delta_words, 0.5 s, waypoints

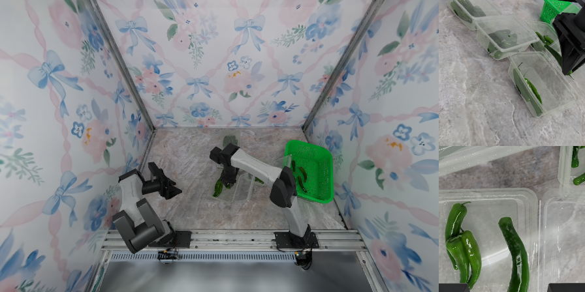R 42 784 349, 11 99 3, 93 -9 -36, 18. L -219 758 331, 80 41 44, 59 -39 -71, 74. Camera 886, 0 78 62, 100 1 0

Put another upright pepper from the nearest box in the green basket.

R right 72 up 63 away 58 tipaway 28 cw 3 tipleft 16 close 1 L right 0 tipaway 0
